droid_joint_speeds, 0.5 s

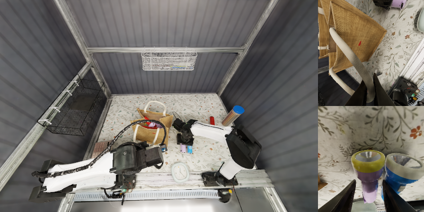R joints 40 101 60 -51 1 49, 214 -117 32, -3 -3 -100, -13 -99 3, 54. L joints -78 63 63 -76 -32 4, 130 129 214, 56 -9 -82, -81 -25 -53, 10. Camera -51 61 796, 63 -1 -78, -2 -100 0

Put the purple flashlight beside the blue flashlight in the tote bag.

[0.01, 0.00, -0.02, 0.02, 0.01, 0.00, 0.31, 0.00, 0.00, 0.00, 0.00, 0.00, 0.00, 1.00]
